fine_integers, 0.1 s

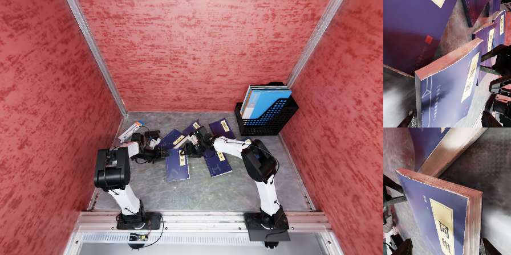R 333 91 71, 0 71 -70, 18 -69 -70, 60. L 319 201 73, 18 -81 -56, -4 -58 81, 60. Camera -119 62 883, 63 -1 -78, 0 -100 1
33263,9119,7077,-23422,-2136,-947,6017,31898,20144,7306,21782,586,2163,5951

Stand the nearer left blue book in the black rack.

33297,12090,8517,-22848,-2187,-1237,5958,31798,20807,8261,21306,128,1922,5928
